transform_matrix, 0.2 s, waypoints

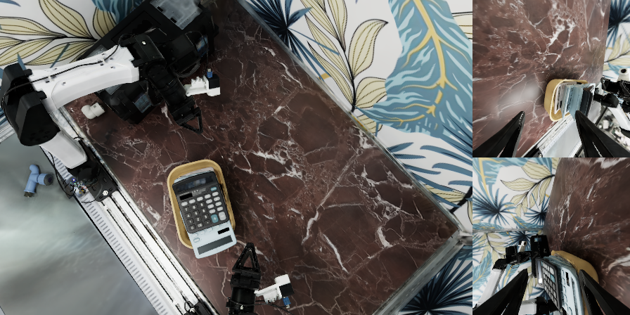R 226 -181 143, 72 62 -31, -18 -27 -95, 74. L 328 171 161, 3 -61 -79, -18 -78 59, 74. Camera 239 -108 923, 14 17 -97, 77 -64 0
right matrix: 0.670 -0.177 0.721 0.226 -0.738 -0.266 0.621 -0.181 0.082 -0.948 -0.309 0.143; gripper: 0.074
left matrix: 0.983 -0.184 0.028 0.328 -0.129 -0.784 -0.607 0.171 0.134 0.593 -0.794 0.161; gripper: 0.074

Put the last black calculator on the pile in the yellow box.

right matrix: 0.672 -0.181 0.718 0.225 -0.736 -0.265 0.622 -0.181 0.077 -0.947 -0.311 0.144; gripper: 0.075
left matrix: 0.981 -0.194 0.033 0.333 -0.136 -0.792 -0.596 0.174 0.142 0.580 -0.802 0.165; gripper: 0.075
